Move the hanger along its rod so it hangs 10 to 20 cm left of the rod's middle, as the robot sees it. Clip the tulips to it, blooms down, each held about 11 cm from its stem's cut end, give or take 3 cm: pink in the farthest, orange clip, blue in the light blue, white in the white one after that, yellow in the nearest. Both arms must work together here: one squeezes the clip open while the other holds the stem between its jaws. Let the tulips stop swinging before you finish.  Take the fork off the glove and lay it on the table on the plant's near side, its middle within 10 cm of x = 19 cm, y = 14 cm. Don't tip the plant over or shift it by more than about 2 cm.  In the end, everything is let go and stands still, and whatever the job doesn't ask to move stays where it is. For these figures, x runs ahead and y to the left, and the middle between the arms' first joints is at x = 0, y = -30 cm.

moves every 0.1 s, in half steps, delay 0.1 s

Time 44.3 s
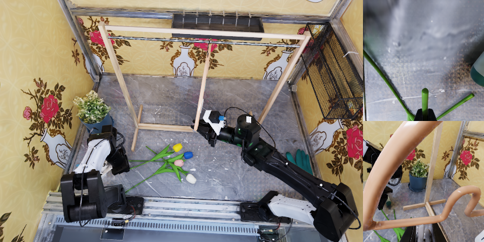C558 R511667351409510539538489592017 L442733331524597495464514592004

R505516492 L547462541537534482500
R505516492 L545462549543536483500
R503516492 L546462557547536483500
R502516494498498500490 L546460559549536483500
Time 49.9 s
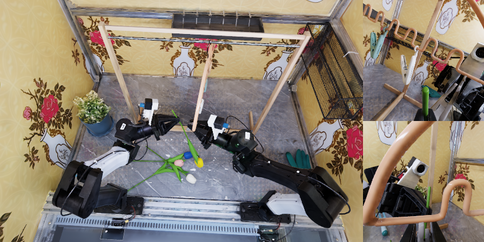C558 R508666351411480541543494590017 L498669359595481524515460410004

R498508498 L499468492516500495500
R498508498 L500482494510500497500
R498508498 L498490498
R498508498 L498494498
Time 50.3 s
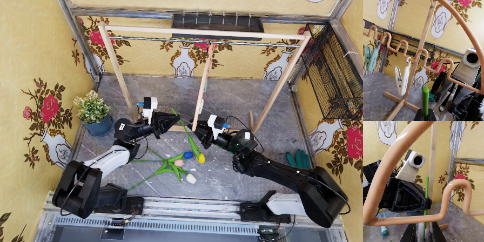C558 R508666351411480541543494590017 L498665358595477522514467407004

R498508498
R498508498
R498508498
R498508498 L500504504
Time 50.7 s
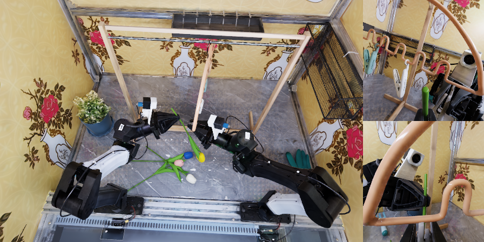C558 R508666351411480541543494590017 L498664357595476522513468406004

R498508498 L500504504
R498508498 L500504504
R498508498 L500504504
R498508498 L500504502
R498508498 L500504502
R498508498 L508502497
R498508498 L514498495
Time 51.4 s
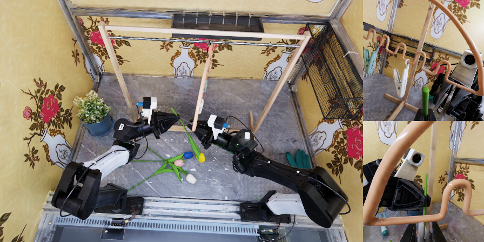C558 R508666351411480541543494590017 L498664357595477522514468406004

R498508498 L517494491
R498508498 L514490493
R498508498 L510488495508494499500
R498508498 L510488495516494503500
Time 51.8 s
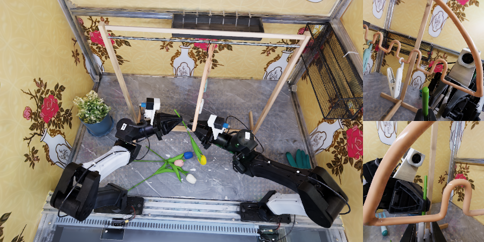C558 R508666351411480541543494590017 L501664356595478520512468406004

R498508498 L512488495522494505500
R498508498 L508490497518494503500
R498508498 L504494500512494501500
R498508498 L500496502506494502500
